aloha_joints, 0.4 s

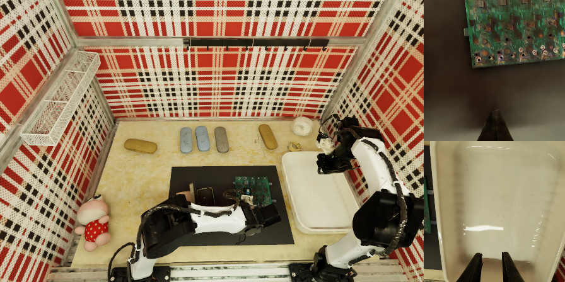R joints -12 92 86 -74 -2 -17, 314 -361 174, 16 2 -99, 9 -100 0, 20. L joints -72 112 75 -38 -23 -62, 185 -65 40, 43 -10 -90, -14 -99 5, 1. Camera -128 80 895, 64 -3 -77, -2 -100 1
[-1.262, 1.959, 1.301, -0.663, -0.410, -1.087, 0.01, -0.218, 1.612, 1.493, -1.299, -0.043, -0.305, 0.21]

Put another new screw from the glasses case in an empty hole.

[-1.370, 1.876, 1.049, -0.193, -0.735, -0.896, 0.00, -0.218, 1.612, 1.493, -1.299, -0.043, -0.305, 0.22]
